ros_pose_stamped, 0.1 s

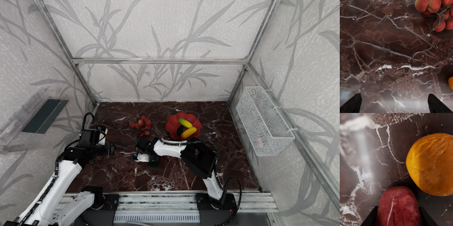R 199 38 25, 2 13 -99, 100 -9 0, 49. L 237 283 168, 56 0 -83, -1 -100 -1, 84. Camera -128 -59 888, 65 -1 -76, 0 -100 1
right_pose: {position: {x: 0.1992, y: 0.0382, z: 0.0249}, orientation: {x: -0.738, y: -0.672, z: -0.048, w: 0.041}}
right_gripper: {position: 0.0488}
left_pose: {position: {x: 0.2375, y: 0.2834, z: 0.1684}, orientation: {x: -0.956, y: 0.004, z: -0.294, w: 0.002}}
left_gripper: {position: 0.0840}

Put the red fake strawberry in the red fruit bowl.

right_pose: {position: {x: 0.2018, y: 0.0359, z: 0.0361}, orientation: {x: -0.738, y: -0.672, z: -0.049, w: 0.042}}
right_gripper: {position: 0.0436}
left_pose: {position: {x: 0.2375, y: 0.2835, z: 0.1683}, orientation: {x: -0.956, y: 0.004, z: -0.294, w: 0.002}}
left_gripper: {position: 0.0847}
